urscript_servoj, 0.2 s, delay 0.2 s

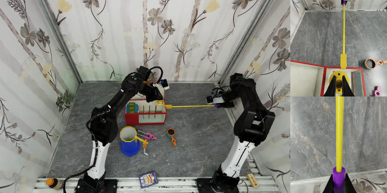R joints -16 118 109 -73 -9 -109, 421 -402 137, 17 11 -98, 98 4 17, 15. L joints -27 124 121 -54 40 47, 421 -29 215, 8 -75 -66, -100 -6 -5, 11. Camera -123 75 891, 63 -2 -77, -1 -100 1
servoj([-0.2880, 2.0563, 1.9023, -1.2760, -0.1536, -1.8955]) # right
rq_move(214) # right
servoj([-0.4733, 2.1621, 2.1171, -0.9468, 0.6941, 0.8274]) # left
rq_move(225) # left

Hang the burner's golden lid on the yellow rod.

rq_move(253) # right
servoj([-0.4761, 2.1646, 2.0956, -0.9634, 0.7229, 0.8282]) # left
rq_move(253) # left
